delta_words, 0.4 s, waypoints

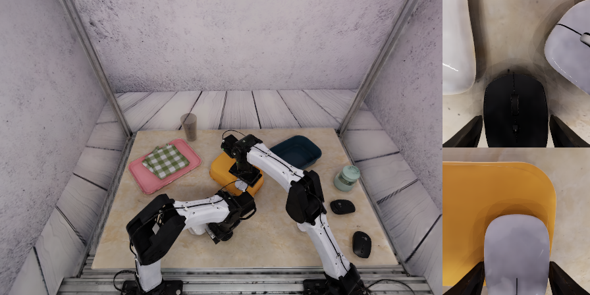R 95 801 522, 12 98 14, 77 0 -64, 66. L -5 865 337, -10 99 13, 77 -1 64, 72. Camera 885, -1 75 66, 100 1 0

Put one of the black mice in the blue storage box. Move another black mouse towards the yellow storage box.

R right 1 up 26 near 9 tipaway 1 tipleft 1 close 1 L left 6 up 48 away 2 cw 1 open 5
